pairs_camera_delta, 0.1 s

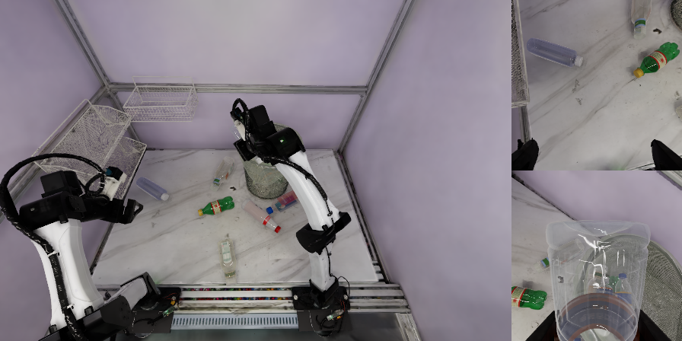R -23 -97 713, -26 -18 95, 81 -58 11, 61. L -411 108 661, 13 7 99, 97 19 -14, 92. Camera 880, 2 -63 -77

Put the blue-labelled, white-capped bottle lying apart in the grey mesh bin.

R: position x=+44 y=-48 z=+39 rotation rx=+4.4 ry=+5.6 rz=+5.7 grip=-6 | L: position x=+0 y=+0 z=+0 grip=+1
